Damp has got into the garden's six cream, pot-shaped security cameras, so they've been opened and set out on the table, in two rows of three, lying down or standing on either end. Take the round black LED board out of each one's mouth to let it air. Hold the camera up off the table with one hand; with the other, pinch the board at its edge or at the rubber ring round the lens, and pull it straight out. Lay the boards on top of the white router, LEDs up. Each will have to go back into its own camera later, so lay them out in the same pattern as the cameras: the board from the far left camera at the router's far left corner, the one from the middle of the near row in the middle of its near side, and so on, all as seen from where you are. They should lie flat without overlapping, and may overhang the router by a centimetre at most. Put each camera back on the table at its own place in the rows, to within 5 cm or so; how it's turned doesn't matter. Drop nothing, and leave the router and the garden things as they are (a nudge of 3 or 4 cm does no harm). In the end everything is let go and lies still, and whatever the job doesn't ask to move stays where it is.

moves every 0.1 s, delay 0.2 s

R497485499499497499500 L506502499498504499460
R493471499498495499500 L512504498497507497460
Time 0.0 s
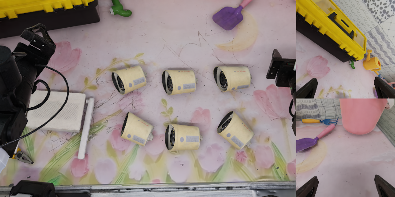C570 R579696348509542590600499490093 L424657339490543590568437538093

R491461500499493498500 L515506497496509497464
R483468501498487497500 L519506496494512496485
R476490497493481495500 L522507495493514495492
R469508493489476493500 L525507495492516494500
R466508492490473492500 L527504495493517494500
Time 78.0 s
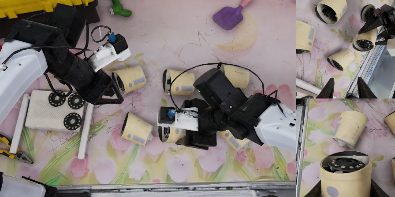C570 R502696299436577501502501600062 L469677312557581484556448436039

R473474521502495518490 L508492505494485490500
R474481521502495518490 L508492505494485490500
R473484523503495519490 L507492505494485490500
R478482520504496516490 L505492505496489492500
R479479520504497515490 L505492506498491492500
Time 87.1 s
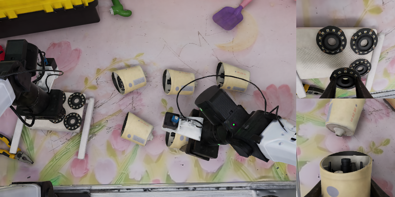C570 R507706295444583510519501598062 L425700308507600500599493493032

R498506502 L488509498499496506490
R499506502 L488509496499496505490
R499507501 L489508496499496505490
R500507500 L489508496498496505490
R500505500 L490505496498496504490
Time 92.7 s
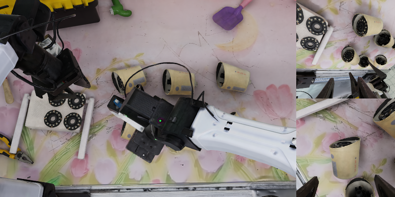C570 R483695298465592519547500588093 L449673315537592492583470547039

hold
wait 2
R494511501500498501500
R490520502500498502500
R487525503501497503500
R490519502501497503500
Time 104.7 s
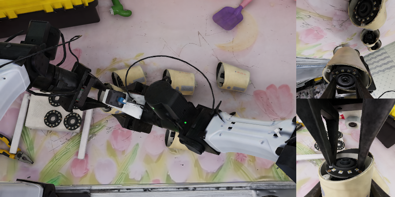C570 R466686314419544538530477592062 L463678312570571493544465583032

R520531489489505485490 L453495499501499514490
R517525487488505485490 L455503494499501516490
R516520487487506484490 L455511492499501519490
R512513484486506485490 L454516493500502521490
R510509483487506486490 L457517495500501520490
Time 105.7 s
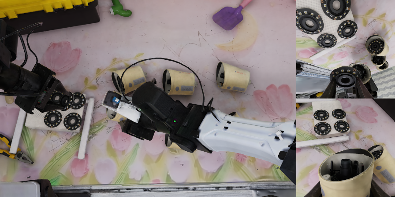C570 R471695309436569533535488593062 L435684311542591496549481585032

R517514481487506484490 L455519499503501521490
R517518480486506483490 L453519499503500522490
R519523479485506481490 L453519500503500523490
R520526479485506481490 L454518500502500522490
R520530481487505483490 L462519501502501518490
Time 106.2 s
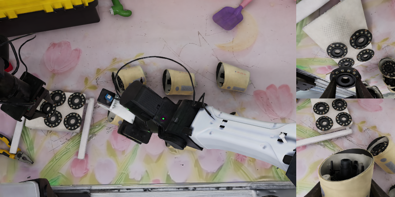C570 R472695306446580528540495592062 L421692309522597497551491586032

R519531483490504486490 L470519502502501514490
R517531485492503488490 L477518502502501511490
R515528487494502490490 L480516503501501509490
R513524488495502491490 L482513503501500508490
R513521489496502492490 L483512502500500507490
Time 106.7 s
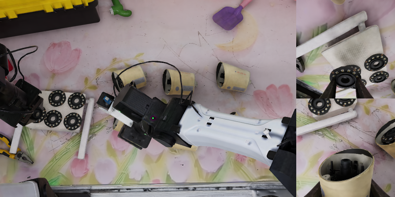C570 R474702303456587522543499590062 L414699309509600499552496585032

R513521489496501492490 L485512501500500507490
R512520489496501493490 L486511500499500506490
R512521489496501493490 L486511500499500506490
R512521489496501493490 L486510500499500506490
R513519489496501493490 L487508499499500505490
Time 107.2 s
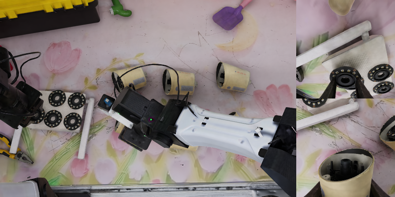C570 R474705303458588521544500590062 L412703309505600501552497585032

R513516489497501493490 L489505499498500504490
R513515489497500493490 L489503499498500504490
R513514489497500493490 L490502499498500504490
R513514489497500494490 L490502499498500504490
R513514490497500494490 L490501499498500504490
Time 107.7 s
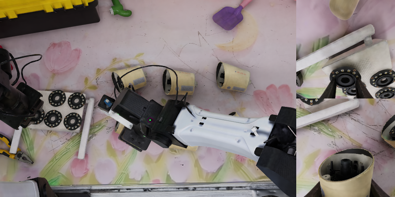C570 R474706303458588521544500590062 L411704309504600501552497586032

R512512492497500494490 L492501499499501503490
R507506496498501496490 L495500500
R503502498 L497499501
L499499501
hold
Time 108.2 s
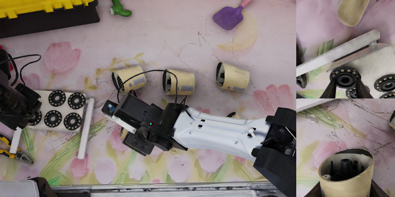C570 R477709300463591519545500589062 L409705309501600499552500585032

hold
hold
hold
hold
hold
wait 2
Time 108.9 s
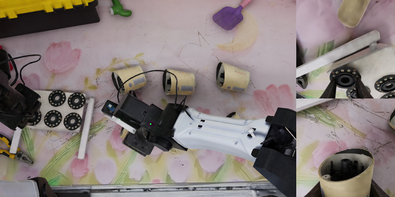C570 R477709300463591519545500589062 L408705309501600499553501585032

hold
hold
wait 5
R500500500500499500532 L500499501500499500514
R500500500500499500532 L500499501500499500508
R500500501500499501527 L500500501500500500506
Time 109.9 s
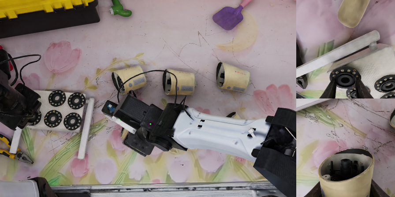C570 R477710300464591518545500589066 L408705309501600499553500585032

R497498502
R496498503
R496498503
R497498503
R501478500 L503482500500500498500
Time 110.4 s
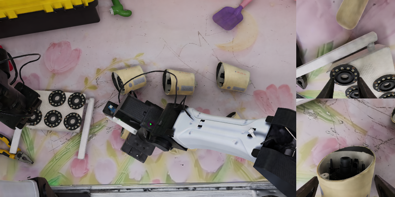C570 R478710300464592518545500589093 L408705309500600500553500585039

R506458498 L505462501501500497500
R508444500501499501500 L512458504503500492500
R506432505502497503500 L519464503503501488500
R505437506502496503500 L523479497500502486500
R509461515500490502500 L528485498500502483500
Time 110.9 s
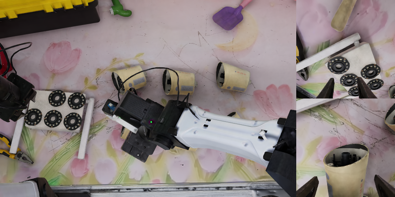C570 R478699300463591518543500590093 L409693314504600506553492585039

R512482526499484501500 L531484503503503480500
R511494534499479502500 L534482508506503478500
R505499537500475504500 L536480511507503477500
R500504533500472505500 L536480512508504477500
R499505531499470505500 L537478513508504476500
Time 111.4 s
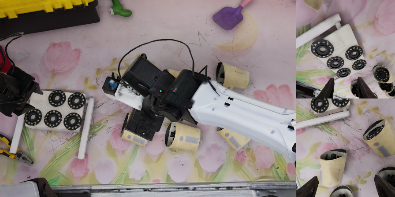C570 R481691312457589513530500595093 L419688316526596511550477583039

R498503530500470506500 L537478513508504476500
R498501531500470506500 L538478513508504476500
R500502526499471506500 L536480513508504477500
R501502521498474505500 L534482512507504479500
R503502513497477504500 L529484512507503481500
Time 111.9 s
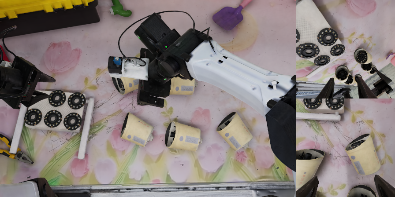C570 R480694329450587500499500600093 L430680321549585519544457579039

R504500502497483502500 L521488510505502486500
R503499499496486502500 L518490509504502488500
R504499499496488501500 L516492508503502490500
R502499503496490502500 L516492507503502490500
R505502503496492501500 L514493507503502491500
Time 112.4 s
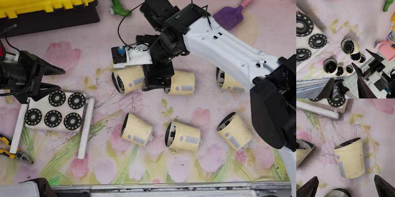C570 R480695336448585490478498598093 L436676324562575523538446575039

R506502501495493501500 L513493506503502491500
R505501501495493501500 L513494506502502492500
R504500501495493501500 L513494505502502492500
R505500500495494501500 L513495505502502492500
R505500496495496500500 L510496504502501494500
